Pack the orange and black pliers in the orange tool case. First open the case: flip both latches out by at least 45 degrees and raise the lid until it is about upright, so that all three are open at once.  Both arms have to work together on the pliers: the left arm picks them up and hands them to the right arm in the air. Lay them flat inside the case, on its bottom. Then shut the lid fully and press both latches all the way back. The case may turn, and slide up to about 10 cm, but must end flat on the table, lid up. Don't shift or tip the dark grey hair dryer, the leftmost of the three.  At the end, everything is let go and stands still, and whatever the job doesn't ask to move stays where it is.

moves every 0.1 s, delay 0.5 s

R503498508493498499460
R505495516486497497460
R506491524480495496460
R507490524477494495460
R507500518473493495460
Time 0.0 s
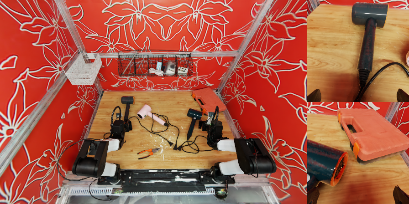C549 R601700381517540590598485488096 L441705378487549586599500515097

R507511513469493495472
R506519511466493495489
R506519510467493495500
R507517511468493495500
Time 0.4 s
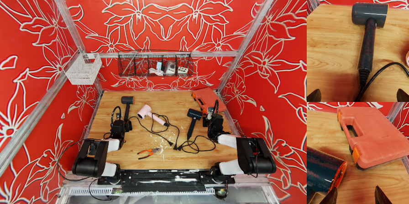C549 R602696388517548586598482491037 L441705378487549586599500515097

R508516511469493495500
R509518511469493495500
R509518511469493495500
R507517501475495496500
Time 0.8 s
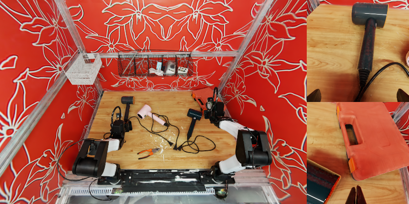C549 R604693398515565574597476501000 L441705378487549586599500515097

R506517498477495496500
R505516494478496497500
R506512500481497496500
R503514498484497497500
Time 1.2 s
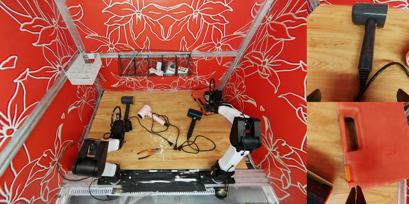C549 R607695408515581557595473513000 L441705378487549586599500515097

R500515492486498497500
R498513491488498498500
R497511492491499498500
R495509493494499498500
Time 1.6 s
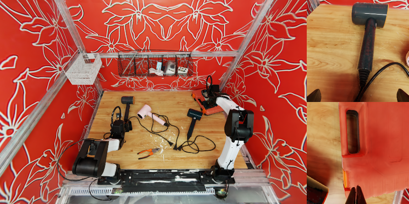C549 R608698413515589543594473523000 L441705378487549586599500515097

R493509493495499498500
R492510493496499498500
R493511492496500499500
R496510492496500499500
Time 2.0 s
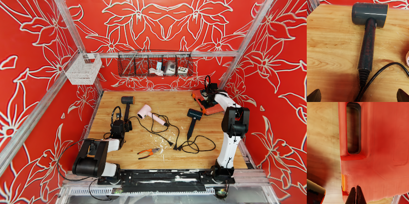C549 R608701413516593534593475526000 L441705378487549586599500515097

R498506495497501499500
R499504497
R499504497
R499504497
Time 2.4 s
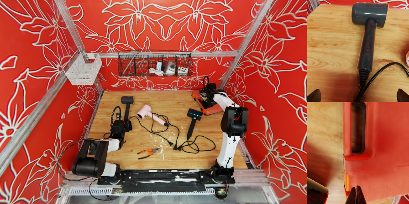C549 R607702412516593532593474528000 L441705378487549586599500515097

R499504497
R499504497
R500504497
R500503498
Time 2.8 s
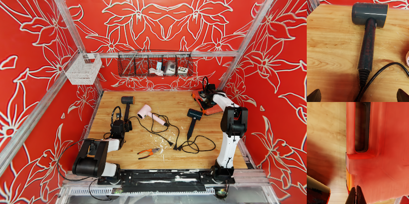C549 R606703412516594531592474528000 L441705378487549586599500515097

R500501499
hold
hold
hold
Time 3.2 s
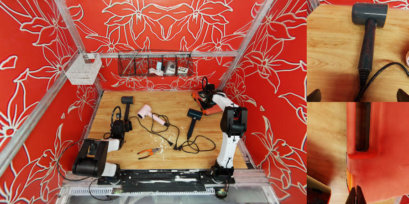C549 R606703411517594530592474528000 L441705378487549586599500515097

R500498501
hold
R500498501
hold
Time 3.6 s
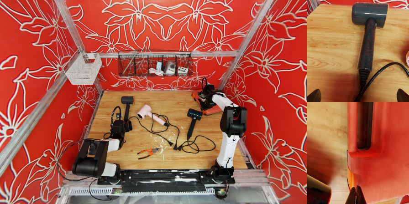C549 R606704411517594529592474528000 L441705378487549586599500515097

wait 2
R498500501
R495501500501501500500
R495502500
R496501500
hold
R501502499
R502502499
R501502499
R501502499
R501501498
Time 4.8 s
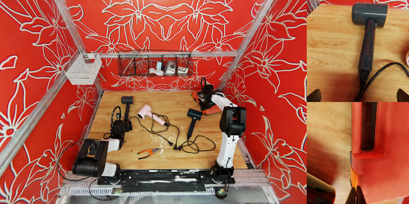C549 R604704411517594529593474528000 L441705378487549586599500515097

hold
hold
R501498500
R501497501
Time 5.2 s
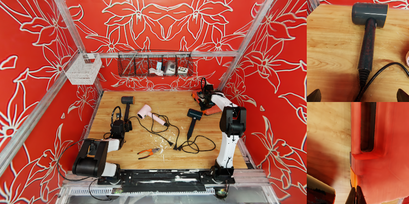C549 R604705411518594529593474527000 L441705378487549586599500515097

R501497500
R500497500
R501500500
R501503500
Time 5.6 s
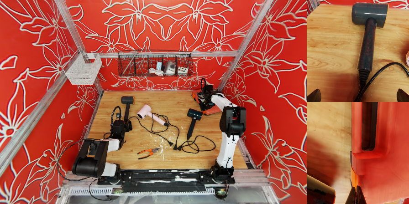C549 R604706410518594529593474527000 L441705378487549586599500515097

R500505500
R500506500
R501506501
R501507501
R500508501
R500509501
R501509501
R501510501
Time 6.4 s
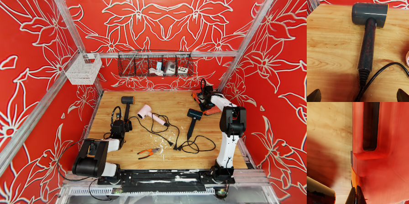C549 R604707410518594529593474527000 L441705378487549586599500515097

R500509501
R500508501
R500506501
R500507500
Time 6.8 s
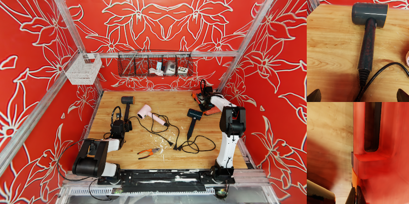C549 R604709410518594529593474527000 L441705378487549586599500515097

R501507499
R500507499
R500507499
R500506499
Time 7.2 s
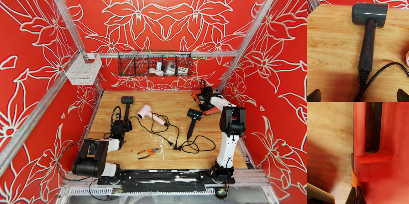C549 R604709411518594530593474527000 L441705378487549586599500515097

R500506499
R500506499
R500506499
R500506499
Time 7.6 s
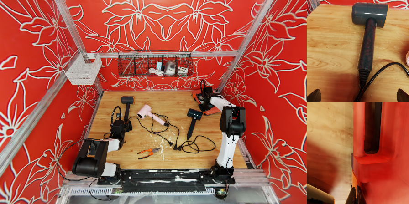C549 R604709411518594531593474527000 L441705378487549586599500515097

R500506499
R500506499
R500505499
R500505499
R500505499
R498506499
R496506498
R495507498
R493507497
R491508496
R489508496498499503500
R489508495498499504500
R488507495497499506500
R487508495497499507500
R485508494496499509500
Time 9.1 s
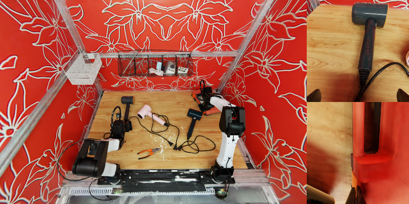C549 R604710411520593531592472526000 L441705378487549586599500515097

R487507494496498508500
R488506494496498507500
R490505494497498506500
R492505495497499504500
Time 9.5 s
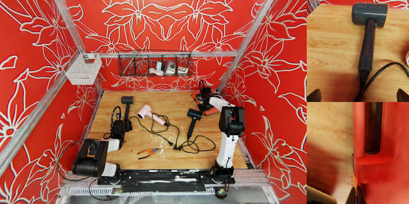C549 R603710411519593530593473525000 L441705378487549586599500515097

R493504495497499503500
R494504495497499503500
R496503495497499502500
R498502496
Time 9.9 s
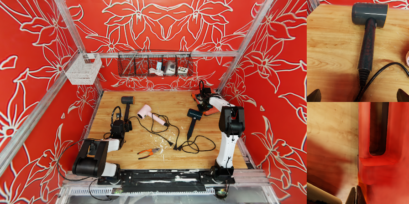C549 R602711410515594530594476526000 L441705378487549586599500515097

R500502496
R500502496
R502502496
R502501497
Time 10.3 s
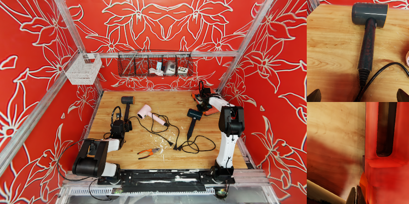C549 R600712410513595529594479527000 L441705378487549586599500515097

R502501498
R501501498
R501501498
R501501498
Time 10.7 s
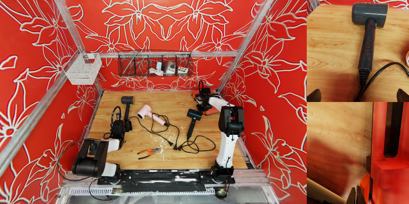C549 R599712410511595529594481527000 L441705378487549586599500515097

R501501498
R501501498
R501501498
R501501498
R501501498
R501501498
R501492499
R500484500
R502481500498500504500
R505477501499500509500
R505476504500500514500
R505475507501500517500
R503476511503499518500
R496477513506498514500
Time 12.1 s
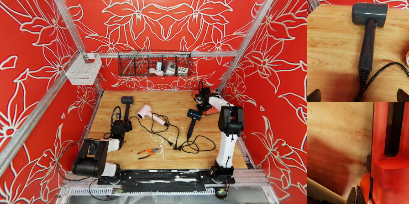C549 R599712409511596526594481528000 L441705378487549586599500515097

R491476514508496510500
R490475515509497506500
R491475518510497505500
R492475519511497504500
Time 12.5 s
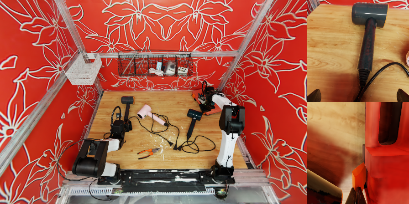C549 R603712407503599516596493526000 L441705378487549586599500515097

R493475519512497503500
R495477517511498502500
R496479514509499501500
R498480511508499500500
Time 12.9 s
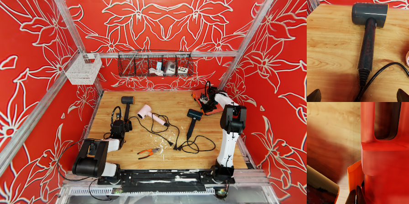C549 R604712405496599513597500525000 L441705378487549586599500515097

R499482508506499500500
R499487504504500500500
R500495502
hold
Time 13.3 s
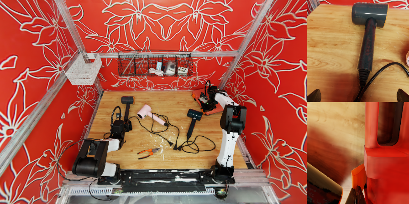C549 R603711407493599516596503526000 L441705378487549586599500515097

R500504498
R500504498
R500504498
R500504498
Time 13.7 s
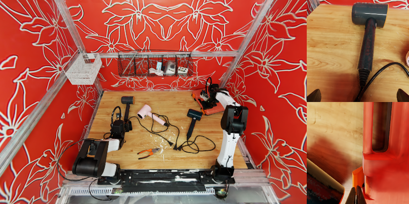C549 R602705410492597522596501527000 L441705378487549586599500515097

R500504498
R500504498
R501504498
R501504498
R501504498
R502508499499499500500
R503512499
R502514499
R502515499
R501515500
R500515500
R499513500
R497512500
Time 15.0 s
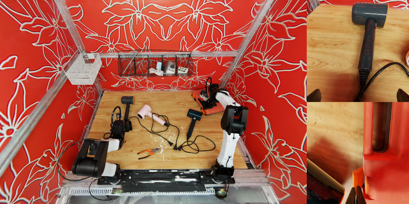C549 R602706410492597522596501527000 L441705378487550586599500515097

R496511500
R495511500
R495510500
R496509500
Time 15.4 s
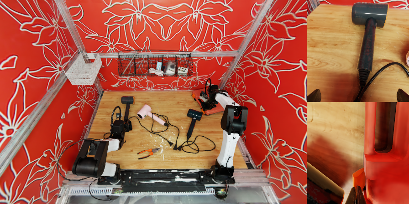C549 R602708409492597522596502528000 L441705378487550586599500515097

R497507500
R499506500
R500505500
R500504500
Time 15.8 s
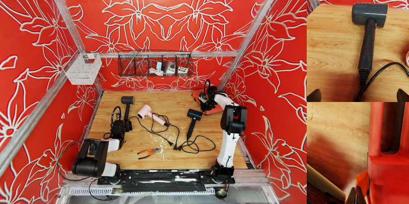C549 R601711409492597522596502529000 L441705378487550586599500515097

R500504500
R501504500
R501504500
R501503500
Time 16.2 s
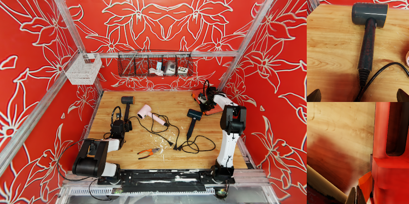C549 R600712409492597522596502529000 L441705378487550586599500515097

R501503499
R501503499
R501503499
R501502499
hold
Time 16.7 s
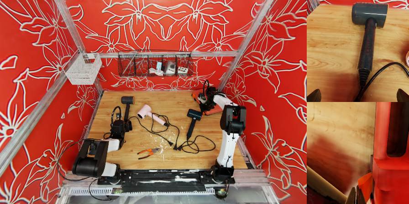C549 R600712409492597522596502529000 L441705378487550586599500515097

hold
hold
hold
hold
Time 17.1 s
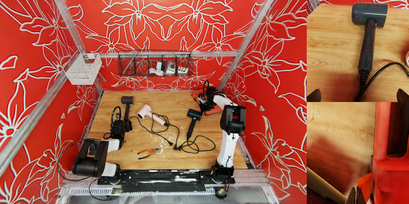C549 R600712409492597523596502528000 L441705378487550586599500515097

R500492500
R500483500
R505478501
R511475505
R510481504
R507489501
R503496498
R501497499
R500496501
R500496502
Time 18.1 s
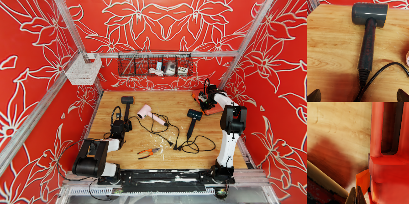C549 R600708410492597522596501528000 L441705378487550586599500515097

R501496503
R500497502
hold
hold
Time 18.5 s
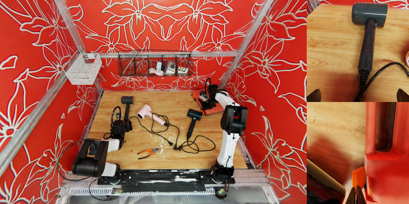C549 R602707409492597521596502528000 L441705378487550586599500515097

hold
hold
hold
R499506500
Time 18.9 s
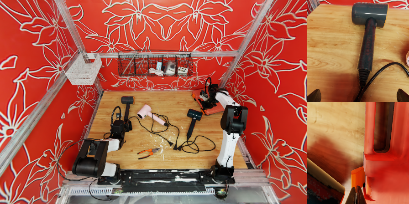C549 R602706410492597522596501529000 L441705378487550586599500515097

R497511500
R496514500
R496516499
R497514500
R497513500
R496512500
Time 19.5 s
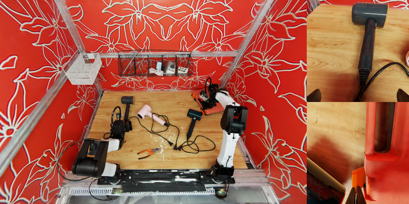C549 R602706410492597522596502529000 L441705378487550586599500515097

R495512499
R493511498
R492511498
R490510498
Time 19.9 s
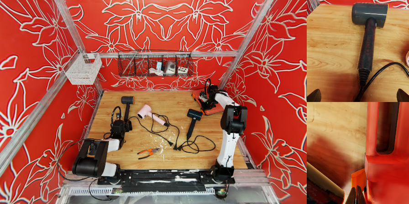C549 R602709410492597522596502529000 L441705378487550586599500515097

R491508499
R493506499
R495504499
R496504499
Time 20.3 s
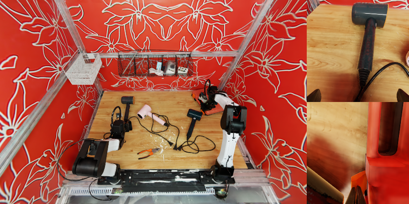C549 R601711409492597522596502529000 L441705378487550586599500515097

R496503499
R496503499
R497502499
R498500499
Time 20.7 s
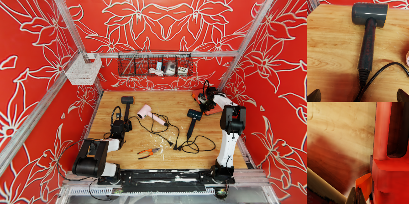C549 R600713409492597522596502529000 L441705378487550586599500515097

hold
hold
R499498499
R499498499
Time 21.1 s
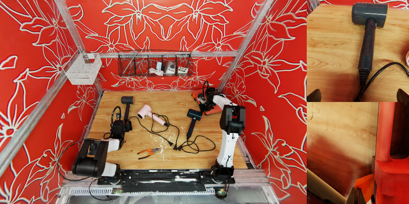C549 R599714409491597522596502529000 L441705378487550586599500515097

R499498499
R499498499
R499498499
R499498499
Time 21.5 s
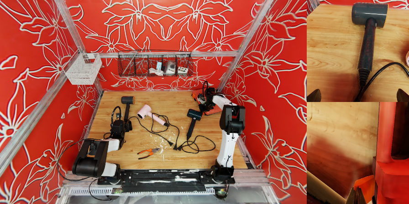C549 R599714409492597522596502528000 L441705378487550586599500515097

R499499499
R500490499
R500482500
R502477501
R505472504
R508476505
R511480506
R514485505
R514486506
R515487507504500500500
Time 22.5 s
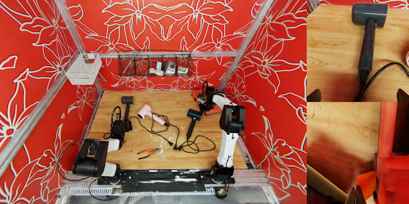C549 R599712408492598519596502528000 L441705378487550586599500515097

R512488507504499500500
R508490507503499500500
R506490507503499500500
R506490508504499500500
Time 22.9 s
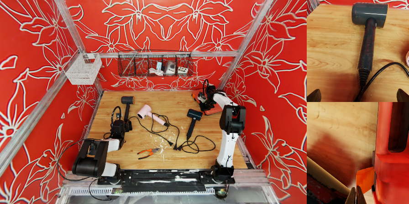C549 R599709408492598518596502528000 L441705378487550586599500515097

R507491507504499500500
R506493506503499500500
R505494505
R502496504
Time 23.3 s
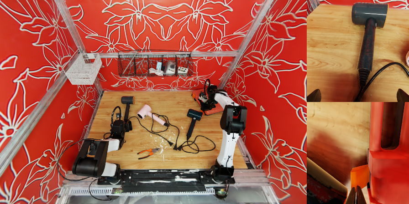C549 R601708408492598518596502528000 L441705378487550586599500515097

hold
hold
hold
R500489503501500500500
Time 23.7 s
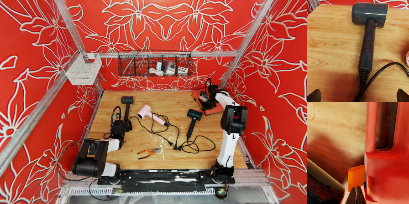C549 R602707409492598520596502528000 L441705378487550586599500515097

R500479506502500499500
R498480521507499498500
R497489531510499497500
R497502532510499497500
R496510539511498496500
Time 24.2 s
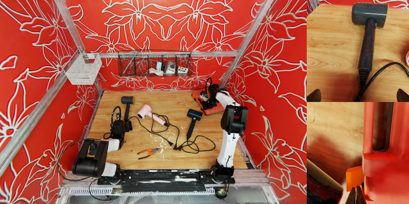C549 R603706410492597521596502529000 L441705378487550586599500515097

R495516546512498495500
R496517548512498495500
R496515550514499494500
R497512552515499494500
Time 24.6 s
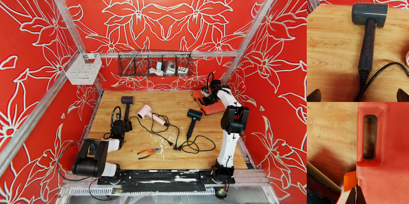C549 R603697416493595531596498529000 L441705378487550586599500515097

R497510551515499494500
R497510551516499494500
R497512546514499495500
R497513541513499495500
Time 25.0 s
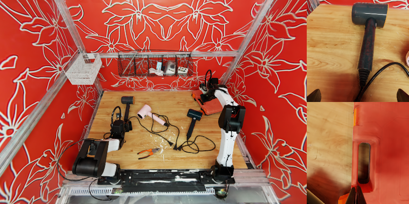C549 R601698428495590543595491531000 L441705378487550586599500515097

R497512537511499495500
R498512525507500496500
R495513521506500497500
R493515516505501497500
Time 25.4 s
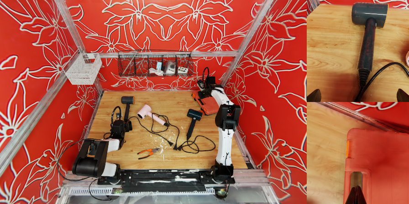C549 R600698442497583556594483531000 L441705378487550586599500515097

R492517516505501497500
R493520513503501498500
R493524509
R494527505
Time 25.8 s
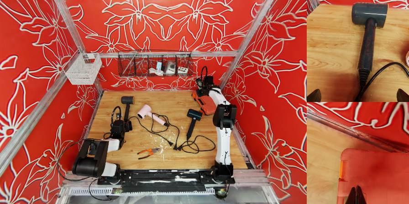C549 R599698450498577564593478530000 L441705378487550586599500515097

R493528503
R492529501
R492527501
R495522502
